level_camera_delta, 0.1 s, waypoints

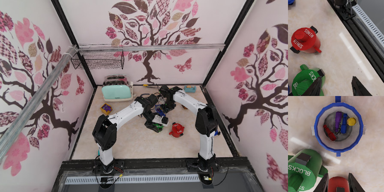R 163 769 493, -4 100 7, 85 0 52, 34. L 87 712 331, 54 77 -33, -50 -2 -86, 48. Camera 879, -1 76 65, 100 1 0

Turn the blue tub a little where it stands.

R499501501501499500501 L500500500500500500501
